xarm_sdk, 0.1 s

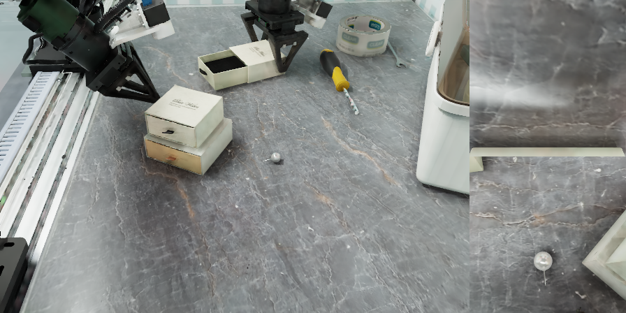R 143 50 51, 62 14 -77, 23 -97 1, 23. L 352 207 25, -2 1 -100, 38 -93 -1, 79. Camera 247 -517 388, 4 77 -64, 100 -6 -1
right.set_servo_cartesian([142.7, 50.1, 51.0, 179.0, -39.7, 14.0])
right.set_gripper_position(210)
left.set_servo_cartesian([352.2, 207.4, 25.2, -179.2, 0.7, 22.2])
left.set_gripper_position(733)

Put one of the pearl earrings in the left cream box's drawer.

right.set_servo_cartesian([142.8, 47.3, 47.9, 178.0, -39.3, 14.7])
left.set_servo_cartesian([352.3, 207.4, 24.9, -179.2, 0.7, 22.2])
left.set_gripper_position(713)
